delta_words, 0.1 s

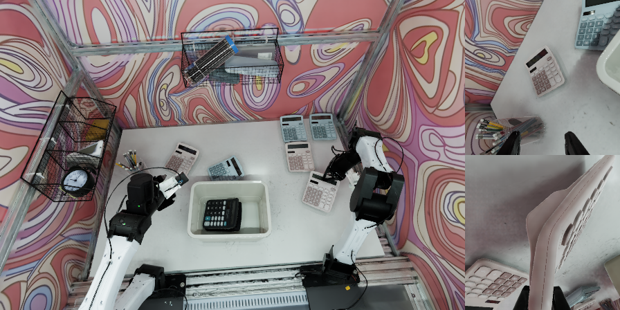R 352 886 489, -38 92 -3, -56 -25 -79, 12. L -241 753 402, 13 58 81, 54 65 -54, 35. Camera 997, -2 83 56, 100 2 0

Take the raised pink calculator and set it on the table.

R right 15 down 32 near 5 tipnear 5 ccw 1 tipright 1 close 12 L left 6 down 7 away 1 tipnear 1 ccw 2 open 1
